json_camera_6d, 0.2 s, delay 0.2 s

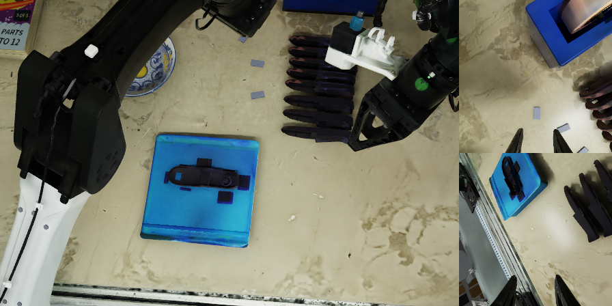R 168 -23 766, -50 55 67, 55 -39 74, 39. L 21 -199 898, 20 9 98, 79 57 -22, 29. Camera 860, -4 -31 -95
{"right": {"position": [0.168, -0.023, 0.766], "rotation": [-0.669, -0.735, 0.113, 0.553, -0.390, 0.736], "gripper": 0.039}, "left": {"position": [0.021, -0.199, 0.898], "rotation": [0.578, -0.815, -0.047, 0.790, 0.573, -0.217], "gripper": 0.029}}

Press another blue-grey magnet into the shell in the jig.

{"right": {"position": [0.164, -0.018, 0.758], "rotation": [-0.658, -0.746, 0.104, 0.536, -0.366, 0.761], "gripper": 0.038}, "left": {"position": [0.022, -0.200, 0.894], "rotation": [0.574, -0.817, -0.055, 0.792, 0.571, -0.215], "gripper": 0.028}}
